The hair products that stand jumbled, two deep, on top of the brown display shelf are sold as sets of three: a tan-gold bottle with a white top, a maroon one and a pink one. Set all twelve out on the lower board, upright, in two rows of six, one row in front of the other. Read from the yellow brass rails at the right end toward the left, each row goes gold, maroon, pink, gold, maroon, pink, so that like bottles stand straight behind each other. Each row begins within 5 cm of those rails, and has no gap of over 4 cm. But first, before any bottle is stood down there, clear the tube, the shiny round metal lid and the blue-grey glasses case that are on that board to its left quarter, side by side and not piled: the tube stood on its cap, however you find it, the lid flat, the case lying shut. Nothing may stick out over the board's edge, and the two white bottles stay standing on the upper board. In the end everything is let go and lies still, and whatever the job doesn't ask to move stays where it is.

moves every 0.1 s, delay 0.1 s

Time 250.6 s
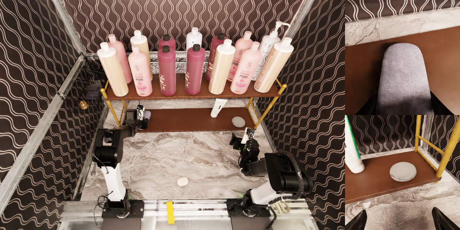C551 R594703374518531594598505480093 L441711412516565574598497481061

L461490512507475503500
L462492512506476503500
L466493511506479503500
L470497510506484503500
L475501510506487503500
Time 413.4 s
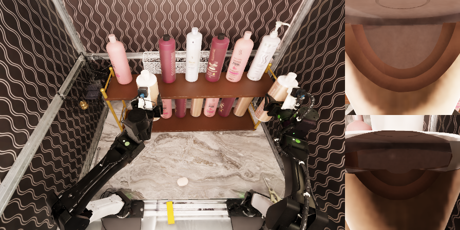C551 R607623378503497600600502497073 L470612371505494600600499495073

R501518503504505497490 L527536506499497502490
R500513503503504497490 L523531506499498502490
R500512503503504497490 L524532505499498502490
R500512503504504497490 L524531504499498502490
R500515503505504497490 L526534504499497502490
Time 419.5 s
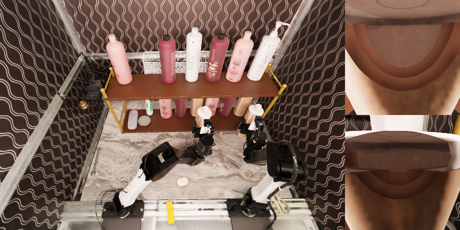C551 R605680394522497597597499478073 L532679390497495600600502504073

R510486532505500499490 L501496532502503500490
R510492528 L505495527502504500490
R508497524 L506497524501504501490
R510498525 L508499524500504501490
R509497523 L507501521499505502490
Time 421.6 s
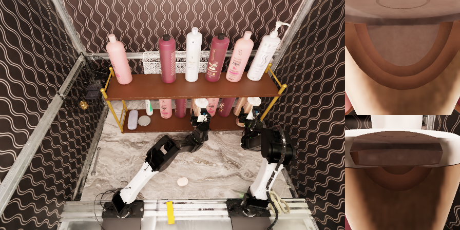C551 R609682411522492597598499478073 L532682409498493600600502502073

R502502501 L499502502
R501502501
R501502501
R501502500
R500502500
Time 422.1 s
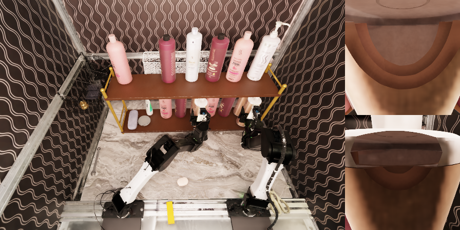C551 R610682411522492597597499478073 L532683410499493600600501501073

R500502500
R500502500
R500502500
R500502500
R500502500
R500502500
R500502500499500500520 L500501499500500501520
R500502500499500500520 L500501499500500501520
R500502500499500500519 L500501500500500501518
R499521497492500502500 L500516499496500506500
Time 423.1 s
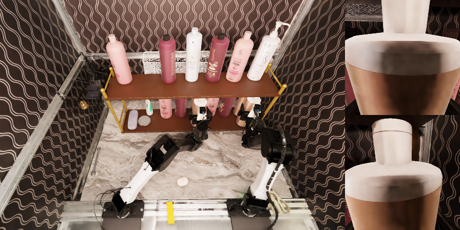C551 R610675412522484596597499478091 L532677410499488599600494501091

R499533497488500503500 L499526500493499509500
R499533498487500503500 L499526500492499509500
R496531488488500502500 L500527488493499509500
R493526478491500502500 L500526476493499508500
R490519467494500501500 L500518463495499505500
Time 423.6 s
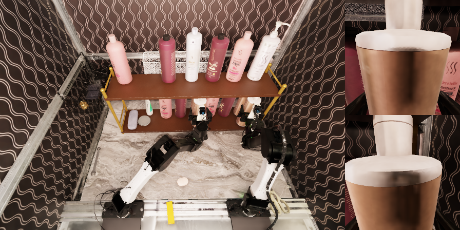C551 R609681408522490597597500478092 L531684408499492600600500501091

R489509462 L501501454
R489501460 L503485449502500497500
R486490462502499499500 L496474451504500495500
R481483466503497499500 L488471455504500495500
R478478469503496499500 L483471460503500495500
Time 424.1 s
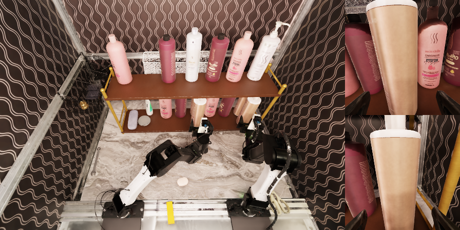C551 R606684393522494597598499478092 L533687391504495600600505496091

R469467479502493499500 L472459469502502495500
R462462486499491500500 L462449478502504496500
R458458495496490500500 L454440488502505496500
R458465500492491500500 L454437496502506495500
R461473506488493500500 L456445500500507498500
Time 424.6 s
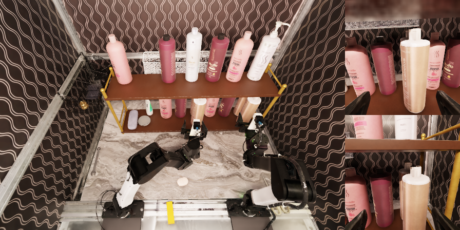C551 R593661384511482598599500489092 L519670380507491599600502493091

R461476509487494500500 L459455499498508501500
R462475508486495499500 L462461498497510503500
R463473507487495499500 L463464498496510504500
R463470506488495498500 L464465498495511504500
R463469506489495497500 L464466498495511504500
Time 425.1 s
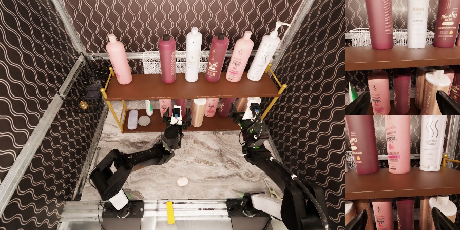C551 R576640384499483599600501501092 L498644381512486598599498487091

R462468506489495497500 L466468501494511505500
R462466505490495496500 L468470504493512505500
R463466511491495496500 L475468515493513505500
R464468519491495495500 L480461522494514503500
R468476536490497495500 L491461534494512502500
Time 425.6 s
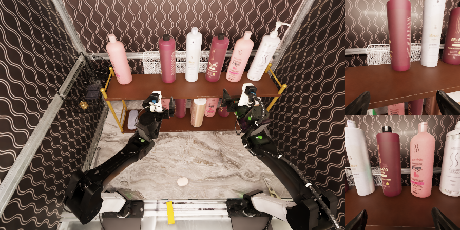C551 R559614385489483598599502512092 L477622385521486597598500479091

R470484548489498494500 L500466542494511502500
R479495550489500494500 L512483546492509502500
R485504545490500495500 L517502543491507503500
R489509536492500495500 L516511535491505502500
R492508530494500496500 L513507528493503501500
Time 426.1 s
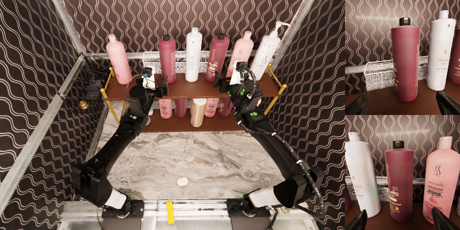C551 R552604401487488598599501514092 L477609401528488595596501471091

R493507524495500497500 L508501521495502500500
R495507522495500497500 L506498517497501499500
R496507520496500497500 L505499515
R496508518496500497500 L505502515497500499500
R495510517495499497500 L505504515497500500500
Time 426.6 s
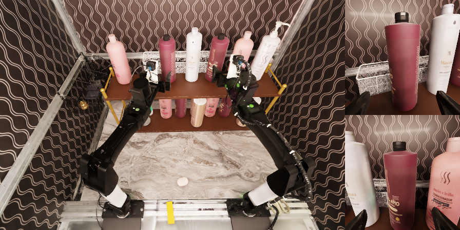C551 R551603406487489599599501513092 L479608406530490595595501470091

R495510517495499497500 L504504514497500500500
R495509517496499497500 L504503514497500499500
R495510517496500497500 L504503514497500499500
R495511515496500497500 L503504511
R495512512495500497500 L502505508497500499500
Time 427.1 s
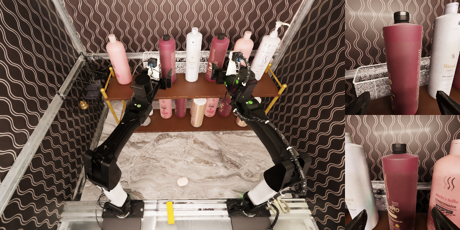C551 R550602410487489599599501513092 L480607410530490595595501470091

R496512510496500497500 L501506506497500499500
R497511509496499497500 L501505506
R497512509496500497500 L502505506
R496511509496500497500 L502505505
R496511508496500497500 L502505505
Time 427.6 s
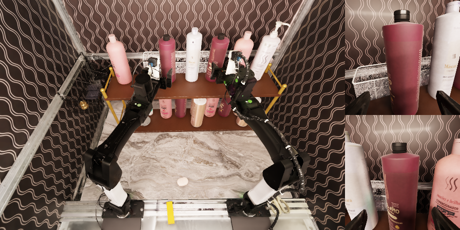C551 R550602411487490599599501513092 L480607411530491595595500470091

R497509505497500498500 L501504503
R499505501
hold
R500498499 L500498500
R500498499 L500498500
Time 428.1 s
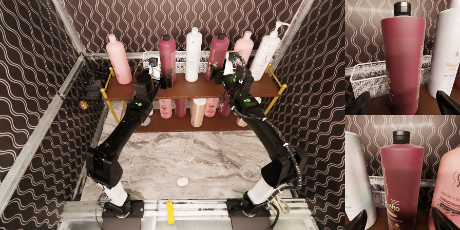C551 R549605413487494599599499513092 L481609412530493595595499470091

R500498499
R501498499
R501498499
R500498499
R500498499
R500498499
R501498499
R501498512 L504500510
R501498524 L509500521
R499500536 L512501531
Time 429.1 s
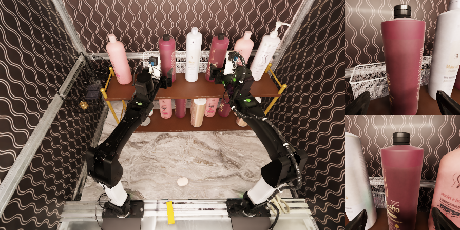C551 R549602414487491599599499513092 L482607414530491595595499470091

R498509541 L512505532
R497515538496499499500 L510506528
R496514531496498499500 L507503522
R497510522497499499500 L504501516
R498507518 L503500513
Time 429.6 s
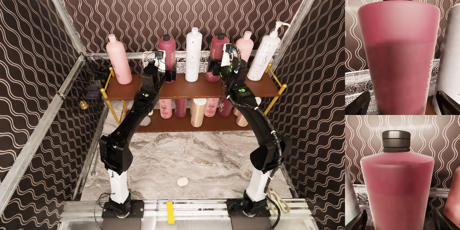C551 R549603428487491599599499513092 L487608426530491595595499470091

R498507516 L502502511
R498509516 L501503511
R498512516497499500500 L501505511
R498514515496499500500 L501505510
R498513515496499500500 L500505510
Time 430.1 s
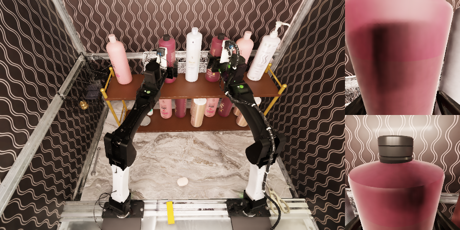C551 R548602431487490599599499513092 L488607429530491595595499470091

R498512515497499499500 L501505510
R499512512497499499500 L500504508
R499514509497500500500 L499505505
R499513507497500500500 L499505502
R499512506 L498504502
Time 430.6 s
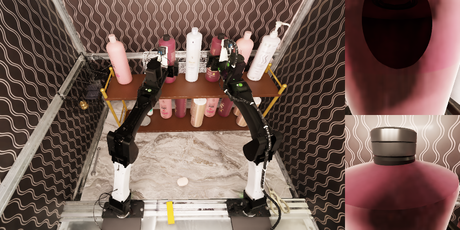C551 R548602434486491599599499514092 L488608432530491595595499470091

R499512506 L498503501
R499512507 L499503501
R499512506 L499503501
R499510505 L500503501
R500506503 L500502501
R501502501 L501502500
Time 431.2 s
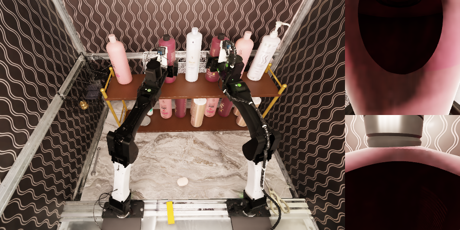C551 R547605435486492599599498514092 L488608432530492595595499470091

L501502500
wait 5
R501501500499500500460 L500501500500500501460
R500502500499500500460 L500502500500500501460
R501501500499500500460 L502502500500500500460
R501501500499500500460 L502502500500500501460
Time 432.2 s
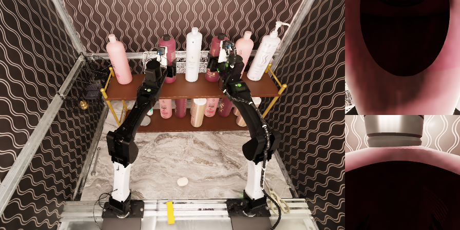C551 R547605435486492599599499514076 L488608432529492595596499470077

R500501500499500500460 L502502500500500501460
R500494497 L500494497
R501486494 L499486494
R501479490 L498479491
R502472486 L497472488
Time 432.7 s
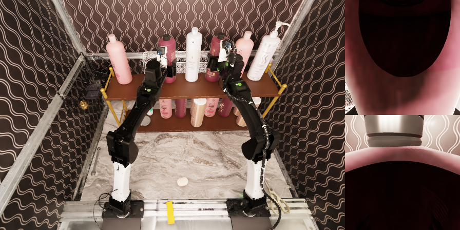C551 R547605436485495599599499515076 L488608432529493595596499470077

R502473485 L496472488
R502473486504500500490 L496473489
R502473487506500501490 L496472489504500499490
R501472488507500501490 L497472490505500498490
R501472488507500501490 L497472490505500498490
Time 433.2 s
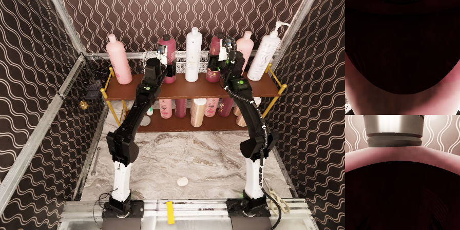C551 R547605435485499599599498515076 L487608432530498596596499470077

R501472488507500501490 L497472490506500498490
R501473488507500501490 L497473491506500498490
R501473489507500501490 L497473492507500498490
R502474490507501501490 L497473492507500497490
R502474490507501501490 L497474493508500497490
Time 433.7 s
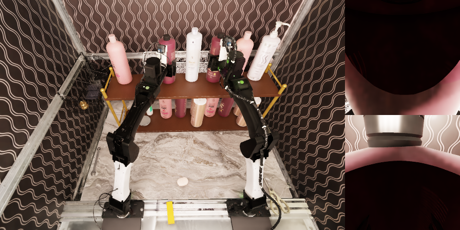C551 R547605435485501599599498515076 L487608431530501596596500470077

R503474491508501502490 L497474494508500497490
R504475492508501502490 L497475494508500497490
R504475492508501502490 L498475494508500497490
R503476492508501502490 L498475494508500497490
R503476492508501502490 L498476494508500497490
R502476493508500501490 L498476494508500497490
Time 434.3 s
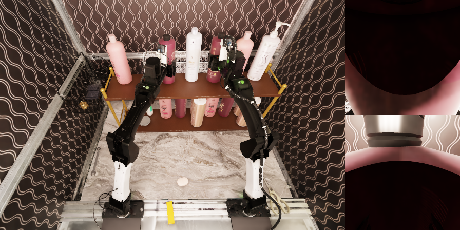C551 R548605435487501599599498513076 L487608431530501595595500470077

R501477493507499501490 L498477494507500497490
R500478493507499501490 L498478494507500497490
R500479493507499502490 L498481495505500497490
R500480493506499502490 L498484495505500498490
R500483494505499501490 L498485495504500498490
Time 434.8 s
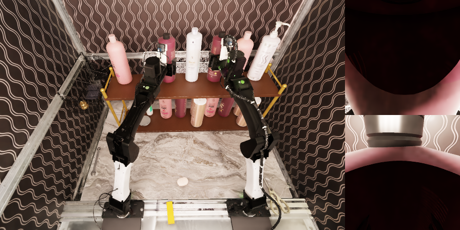C551 R549603434487499599599498513076 L487606431530498595595500470077

R499489497504499501490 L498487496503500498490
R499495500 L498489496503500498490
R498499502 L498489496503500499490
R498501503 L499491496
R498501503 L499491496
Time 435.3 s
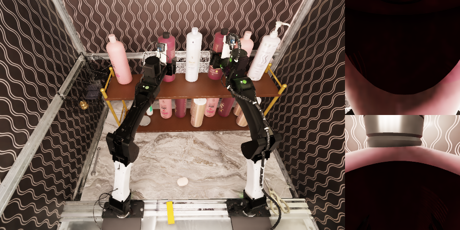C551 R549599432487495599599498513076 L487605431530496595595500470077

R498501503 L499491496
R499501503 L498491497
R499501503 L499492497
R499501503 L499495499
R499501503 L500497500
R500501503
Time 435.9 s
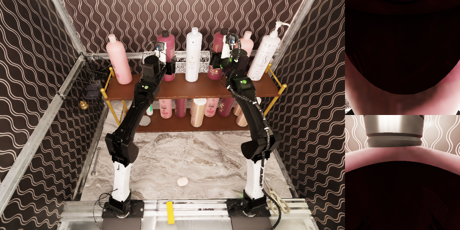C551 R549599432487495599599498513076 L487603430530495595595500470077

R499501502
R499501502
R499501502
R501501492 L497499491
R502501482 L494500480
R504499467 L490500467
R506486452503500501490 L487495459
R506477444505500502490 L486489457504499498490
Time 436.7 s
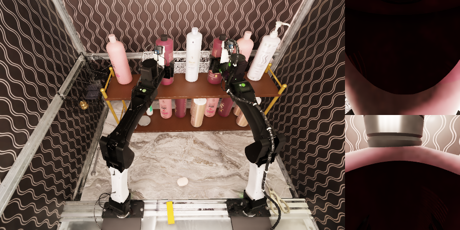C551 R549605430486499599599498514076 L484605423530499595596500470077

R505477443505500502490 L487488457505500498490
R505479446505501502490 L488493458504500498490
R506483449505501502490 L488501461503499499490
R505487464504502502490 L493508477
R506490465504502501490 L494514480
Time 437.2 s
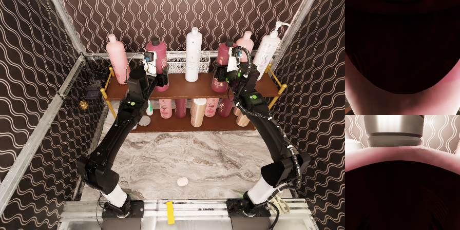C551 R551600409485497599599498515076 L478598402531492595595500469077

R506492463503502501490 L494518480497499501490
R506498457 L491524474496498502490
R505496465 L493522483495498502490
R505495464 L493520481496498502490
R506499463 L492521479495498502490
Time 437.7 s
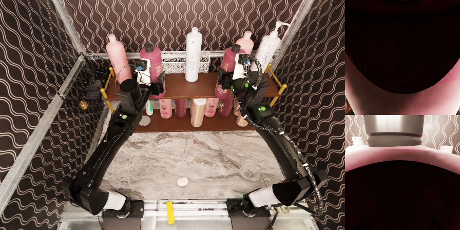C551 R553597395485494599599498515076 L474595388531488594595499468077

R506508460 L491529475493498503490
R504508470 L495529486493498503490
R506520476497504499490 L498540489492498503490
R508533480496507499490 L501553492491499504490
R508546482495509498490 L504565492489500505490
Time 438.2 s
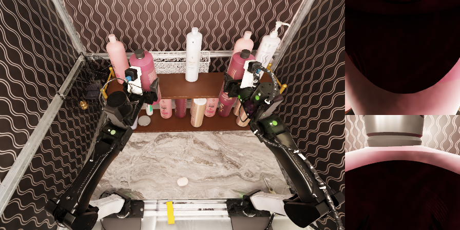C551 R555596381486490598599500514076 L469593373531483594595498468077

R508551492495511498490 L510570503490501505490
R509547500498513499490 L514568512492501504490
R510543505500514500490 L516567518494501504490
R509529504501511501490 L514554519495500503490
R509526503502511501490 L514550518496501503490
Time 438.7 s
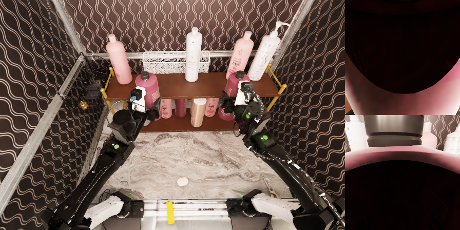C551 R557616377497497600600497503076 L471613369535492593594499465077

R510525502504511502490 L514546516498501501490
R510532502504512502490 L516551516499502501490
R508527502502510501490 L515547516497502501490
R508530503501510500490 L515552517496502502490
R508532504501511500490 L517555517496502502490
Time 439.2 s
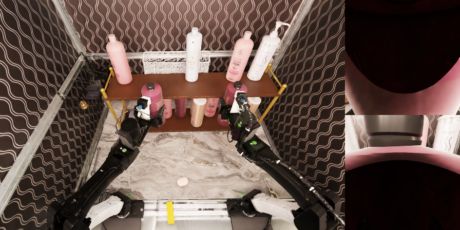C551 R560628378508496600600498492076 L474625370536492593593499463077

R508541506501512500490 L519562517496503502490
R505539507498509499490 L518556515495503503490
R504544508497509498490 L517558515495503503490
R504546507497510499490 L517557513496503502490
R505550506498511499490 L518560512497504502490
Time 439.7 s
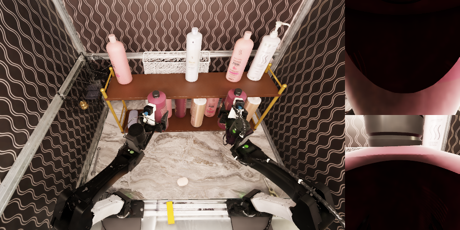C551 R563638379520493598598500480076 L477639373539494592592499461077

R503543506497509499490 L516553511496504502490
R504545505496509498490 L515555510496504502490
R505544504497509499490 L515555509497504502490
R506550504497510499490 L516559508497504501490
R504546503496508498490 L513553506496504502490
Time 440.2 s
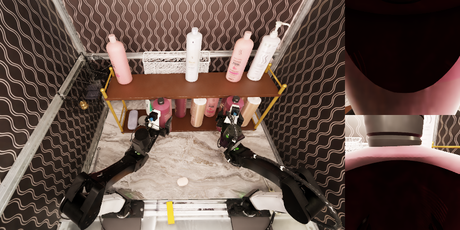C551 R566652381532493594595502468076 L482654376543494590590500457077

R504546502495508497490 L512553504496504502490
R504541501496508498490 L511549503497503501490
R503540501497508498490 L511546504498503501490
R503541501495507498490 L510547502497503501490
R502540500494505497490 L507545501496503502490
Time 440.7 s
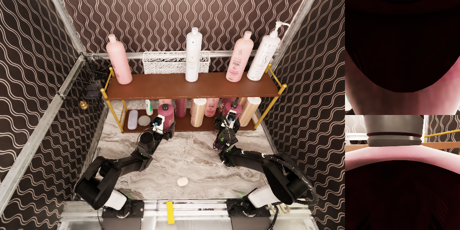C551 R568662382541492591591503459076 L486665377546495589589500454077

R502532499493503497490 L505537500496502502490
R501530499493503496490 L504535499496502502490
R500531499492502496490 L504535499496501502490
R500534500491502495490 L504538499495501502490
R499537500490502494490 L504542499493501503490
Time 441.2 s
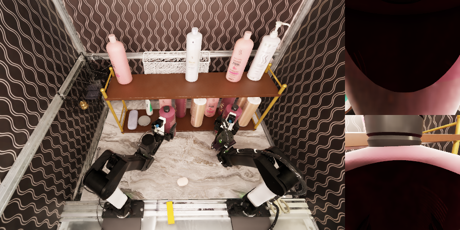C551 R569665382546491588589506454076 L487668378547492588588500453077

R499537500490501494490 L503543499493501504490
R499537500490501494490 L502543499493501504490
R498535500489501494490 L501542498493501504490
R498532500490500494490 L501539497493501504490
R498530499489500494490 L500537497493501504490
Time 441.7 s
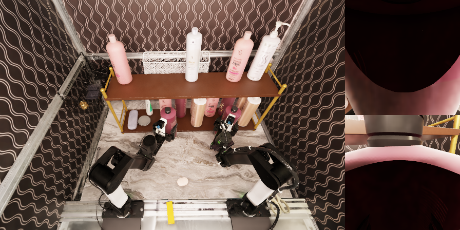C551 R570669382549491587587507452076 L488671379547492588588500452077

R497528500489499494490 L500535497493501504490
R497529500489499494490 L501535497493501504490
R496529500489499493490 L501537497492501504490
R496528500489499494490 L500535498492501504490
R497522500491499495490 L500525498494501503490
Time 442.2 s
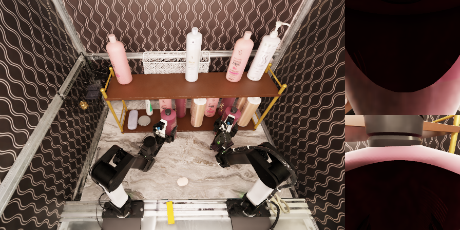C551 R569672382549492587587504452076 L488676378548495588588500452077

R499512500494499497490 L500510499
R500504500
L500497501
L500497501
R500498500 L500497501
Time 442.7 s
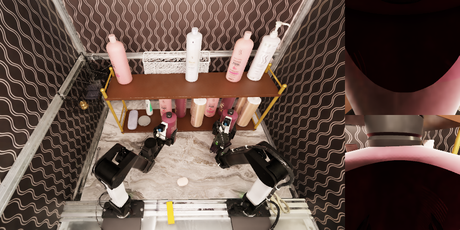C551 R569676382548497588588497452076 L489681377549500587587500451077

R501497500 L500497501
R501497500 L500497501
R501497500 L500497501
R501497499 L500497501
R501497499 L500497501
R501497499 L500497501
R506497508502501500490 L505497510502499499490
R511497516 L511496519
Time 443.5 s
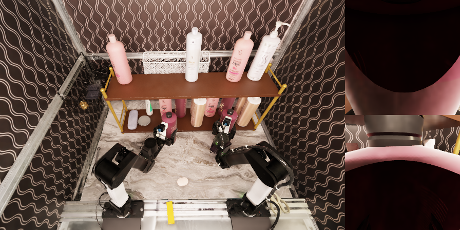C551 R569677382547497588588497453076 L489681377549500587587500451077

R514496527503500499490 L517495531504499498490
R518496535504500499490 L520494537505499497490
R516496541504499499490 L521494539505499497490
R513494542504498499490 L520494538505500497490
R513492543505497500490 L521493538504500498490
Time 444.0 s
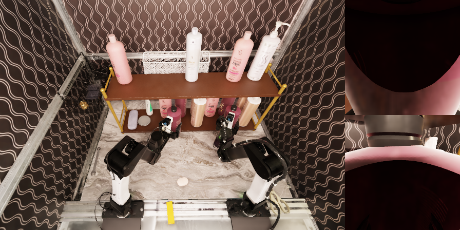C551 R577678392549496587587496451076 L497682391549496587587499451077

R513492543504497500490 L521492538503500499490
R509495534503497500490 L515495529
R507500530 L513502526
R506503526 L511509523
R505503526 L511513524497500502490
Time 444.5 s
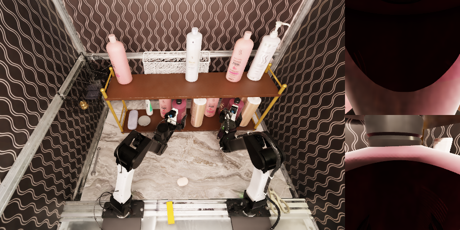C551 R583678404548495587587497451076 L504679402549490587587499451077

R504501524502498500490 L509513522497500502490
R504500517503499500490 L505513515497500502490
R503500512504500501490 L502511511
R502500509505500501490 L500509507
R501499508506500501490 L500508507
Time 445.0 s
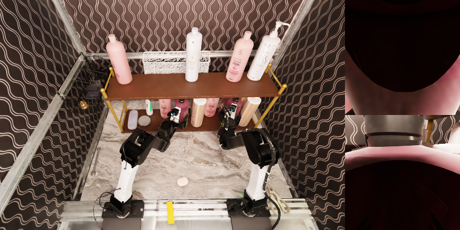C551 R584682408546498589588494453076 L507684407549493587587499450077

R501496508507501501490 L500507507
R502498508506501501490 L500505507
R502500508506501501490 L500502506
R502499506505501501490 L499502505
R502500506504501501490 L498502505
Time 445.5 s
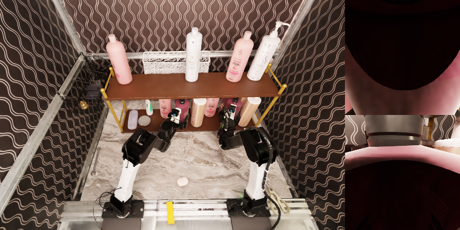C551 R584683409546495589588496454076 L507687408550494587587499450077

R502500506503501500490 L498503504
R502500506 L498503504
R502499506 L498503504
R502500506 L498503504
R501500504 L499503504
